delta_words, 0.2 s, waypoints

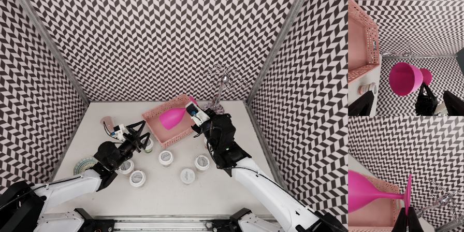R 91 473 428, -30 10 95, 75 -59 30, 4. L -131 556 386, 59 -6 81, -3 -100 -5, 92. Camera 793, -1 77 64, 100 1 0

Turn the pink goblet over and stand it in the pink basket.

R left 30 up 3 away 2 tipaway 1 cw 3 tipleft 10 close 4 L left 11 up 16 ccw 5 tipright 7 open 1
